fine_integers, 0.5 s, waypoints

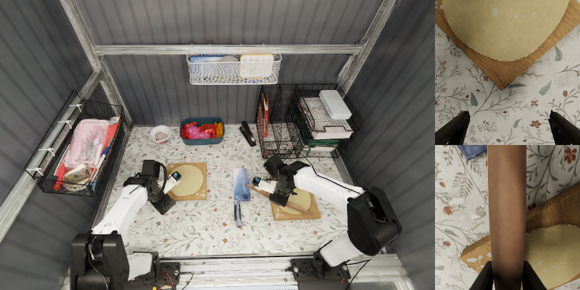R 250 -190 67, 9 -5 -99, 86 -50 11, 27. L 259 294 81, 28 -1 -96, -69 -70 -19, 88. Camera -117 65 882, 63 -1 -77, -2 -100 -1
25000,-19007,6654,26388,15240,853,2732,25875,29384,8133,-27801,11743,-3979,8780

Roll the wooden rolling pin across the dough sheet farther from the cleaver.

24608,-24892,6980,22538,19836,1825,1658,25876,29384,8133,-27796,11740,-3997,8780
